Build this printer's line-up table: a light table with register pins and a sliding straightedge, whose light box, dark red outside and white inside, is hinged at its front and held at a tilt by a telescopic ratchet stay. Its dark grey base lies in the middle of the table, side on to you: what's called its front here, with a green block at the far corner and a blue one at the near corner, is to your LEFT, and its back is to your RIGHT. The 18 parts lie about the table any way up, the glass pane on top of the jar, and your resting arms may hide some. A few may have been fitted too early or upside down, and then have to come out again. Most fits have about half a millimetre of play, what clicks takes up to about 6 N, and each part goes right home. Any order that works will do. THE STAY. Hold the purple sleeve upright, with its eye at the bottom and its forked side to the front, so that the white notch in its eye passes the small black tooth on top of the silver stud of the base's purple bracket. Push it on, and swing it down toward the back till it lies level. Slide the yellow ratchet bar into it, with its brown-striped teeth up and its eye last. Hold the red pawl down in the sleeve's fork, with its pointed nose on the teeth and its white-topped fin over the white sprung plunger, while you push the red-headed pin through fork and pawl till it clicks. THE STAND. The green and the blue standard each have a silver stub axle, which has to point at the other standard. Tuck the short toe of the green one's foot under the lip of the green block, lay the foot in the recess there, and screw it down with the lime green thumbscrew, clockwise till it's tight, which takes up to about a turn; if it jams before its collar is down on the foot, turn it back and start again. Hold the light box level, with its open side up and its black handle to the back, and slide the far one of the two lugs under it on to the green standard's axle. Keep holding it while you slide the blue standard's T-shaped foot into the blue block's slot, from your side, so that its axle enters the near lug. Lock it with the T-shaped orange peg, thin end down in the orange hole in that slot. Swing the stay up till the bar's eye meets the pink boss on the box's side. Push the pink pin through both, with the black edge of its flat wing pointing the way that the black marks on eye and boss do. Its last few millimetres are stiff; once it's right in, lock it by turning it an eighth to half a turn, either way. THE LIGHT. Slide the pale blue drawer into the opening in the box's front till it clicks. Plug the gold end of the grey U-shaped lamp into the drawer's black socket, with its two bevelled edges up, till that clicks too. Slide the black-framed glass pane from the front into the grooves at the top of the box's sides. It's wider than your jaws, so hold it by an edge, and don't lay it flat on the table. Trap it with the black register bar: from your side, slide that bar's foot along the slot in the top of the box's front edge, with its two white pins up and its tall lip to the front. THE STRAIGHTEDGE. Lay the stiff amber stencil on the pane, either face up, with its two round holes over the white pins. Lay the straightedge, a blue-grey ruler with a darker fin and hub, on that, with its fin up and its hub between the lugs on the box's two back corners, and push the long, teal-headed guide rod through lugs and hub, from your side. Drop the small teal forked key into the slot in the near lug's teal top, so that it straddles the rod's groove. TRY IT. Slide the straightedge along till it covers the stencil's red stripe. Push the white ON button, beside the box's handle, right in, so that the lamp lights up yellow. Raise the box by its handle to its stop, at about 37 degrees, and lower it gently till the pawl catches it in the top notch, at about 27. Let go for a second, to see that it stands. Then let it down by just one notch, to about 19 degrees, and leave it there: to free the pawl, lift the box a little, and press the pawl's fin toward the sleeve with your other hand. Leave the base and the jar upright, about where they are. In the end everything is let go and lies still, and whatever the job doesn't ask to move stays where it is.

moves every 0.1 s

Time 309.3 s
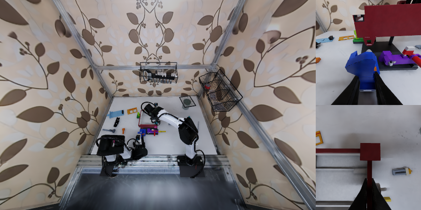C550 R490695369505586551600497496008 L456716331504525597600501496031

L504498506499499496490
L504498506499499496490
L504498506499498496490
L504498506499498496490
L504498506499498496490
L504498503499498496490
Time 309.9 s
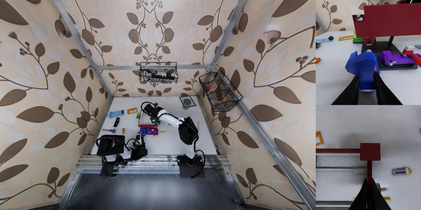C550 R490695369505586551600497496008 L456717331504525597600501496031

L504498500499498496490
L504498497499498496490
L503498497500499497490
L502497496
L501497495
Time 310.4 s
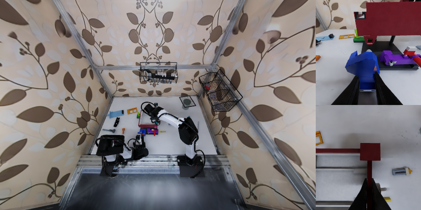C550 R490695369505586551600497496008 L456717331502526597600499498031

L502496496
L503495497
L504494498
L505494499
L505494499
